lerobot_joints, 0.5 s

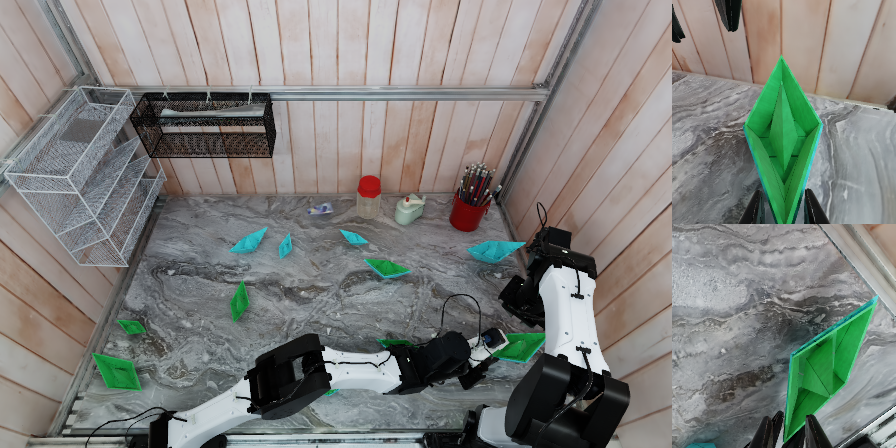R joints -23 78 68 -70 5 21, 231 -421 153, 12 -12 -99, -71 -70 0, 22. L joints -75 148 109 18 -3 -2, 178 -370 70, 27 -90 -35, -96 -29 0, 21. Camera -141 -28 901, 65 0 -76, -1 -100 -1
{"right_j1.pos": -23.4, "right_j2.pos": 78.4, "right_j3.pos": 68.1, "right_j4.pos": -70.3, "right_j5.pos": 5.2, "right_j6.pos": 21.5, "right_grip.pos": 23, "left_j1.pos": -75.3, "left_j2.pos": 147.7, "left_j3.pos": 109.0, "left_j4.pos": 17.8, "left_j5.pos": -3.3, "left_j6.pos": -1.5, "left_grip.pos": 22}

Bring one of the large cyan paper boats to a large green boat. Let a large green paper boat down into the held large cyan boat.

{"right_j1.pos": 7.3, "right_j2.pos": 78.7, "right_j3.pos": 74.3, "right_j4.pos": -71.1, "right_j5.pos": 9.0, "right_j6.pos": 31.9, "right_grip.pos": 24, "left_j1.pos": -75.4, "left_j2.pos": 149.8, "left_j3.pos": 108.8, "left_j4.pos": 20.0, "left_j5.pos": -3.5, "left_j6.pos": -1.6, "left_grip.pos": 19}
